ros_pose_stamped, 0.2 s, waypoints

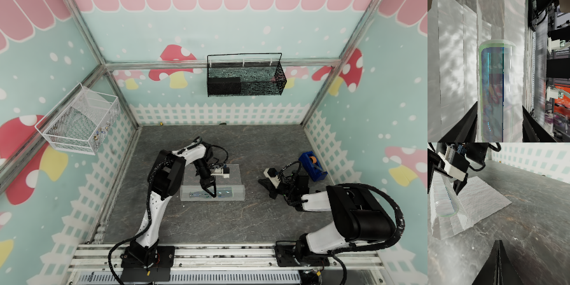R 303 -193 43, 54 73 -42, 80 -60 0, 0. L 255 43 36, -63 -41 -66, -72 0 69, 54. Camera -58 45 796, 63 0 -77, -1 -100 0
right_pose: {position: {x: 0.3034, y: -0.1934, z: 0.0430}, orientation: {x: -0.754, y: -0.378, z: -0.479, w: 0.243}}
right_gripper: {position: 0.0000}
left_pose: {position: {x: 0.2549, y: 0.0433, z: 0.0355}, orientation: {x: 0.696, y: -0.588, z: -0.119, w: 0.395}}
left_gripper: {position: 0.0542}

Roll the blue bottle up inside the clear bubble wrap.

right_pose: {position: {x: 0.3003, y: -0.1907, z: 0.0445}, orientation: {x: -0.744, y: -0.388, z: -0.479, w: 0.257}}
left_pose: {position: {x: 0.2519, y: 0.0455, z: 0.0353}, orientation: {x: 0.700, y: -0.584, z: -0.124, w: 0.393}}
left_gripper: {position: 0.0423}
